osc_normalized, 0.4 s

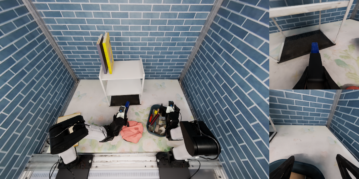R 349 -336 115, 96 -20 -19, -18 -98 13, 93. L 310 17 81, 91 -23 -34, -27 -96 -7, 28. Camera -56 -58 802, 64 -1 -77, -1 -100 1

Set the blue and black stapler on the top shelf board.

[0.000, 0.000, 0.000, 0.000, 0.000, 0.000, -1.00, -0.276, 0.030, 0.151, 0.069, 0.006, 0.007, 1.00]
